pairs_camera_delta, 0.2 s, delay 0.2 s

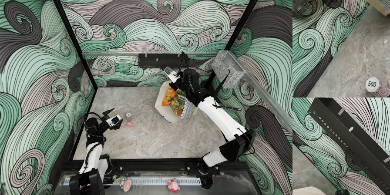R 153 -136 738, -36 -54 76, 68 -71 -18, 4. L -197 118 805, 55 -52 65, 55 81 18, 91. Camera 887, 0 -65 -76

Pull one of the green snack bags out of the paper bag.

R: position x=-56 y=-3 z=+29 rotation rx=+10.6 ry=+8.8 rz=-16.8 grip=-4 | L: position x=+58 y=-16 z=-22 rotation rx=+11.5 ry=+2.5 rz=+20.5 grip=-20
